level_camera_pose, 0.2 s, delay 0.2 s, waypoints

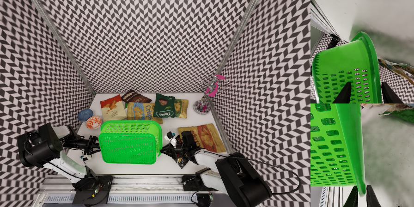R 38 719 211, -93 36 5, 27 57 78, 11. L -343 702 230, 89 46 2, -26 47 85, 46. Camera 793, -1 77 64, 100 1 0
R509680303407536505527557578011 L414676308589546502474547585046

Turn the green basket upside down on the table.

R509682302411546507539567563007 L415677303589546495469568567043
